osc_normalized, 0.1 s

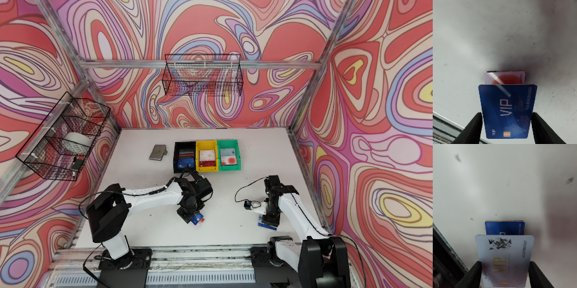R 144 -293 54, -1 1 -100, 95 -31 -1, 53. L 168 41 51, 0 -1 -100, 75 -66 1, 53. Camera -127 -58 908, 63 -1 -77, -1 -100 0

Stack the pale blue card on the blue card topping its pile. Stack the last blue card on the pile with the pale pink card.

[0.000, 0.000, 0.000, 0.001, 0.002, 0.005, -0.10, 0.003, -0.001, -0.002, 0.000, 0.000, 0.000, -0.10]
